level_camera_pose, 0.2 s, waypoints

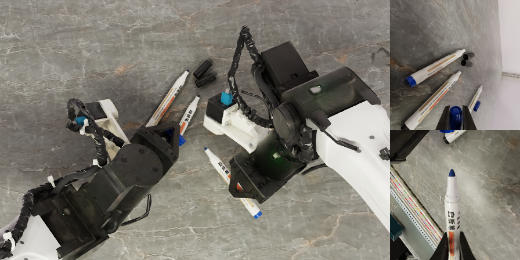R 64 668 67, -42 85 -31, 67 52 52, 13. L -40 692 152, 41 60 68, 49 -78 39, 14. Camera 751, 0 98 22, 100 0 0
R516667267458585469567552552013 L490673288541560568549422539014

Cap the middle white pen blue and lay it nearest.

R516667267458585469567552552000 L493666290544551574539415536000
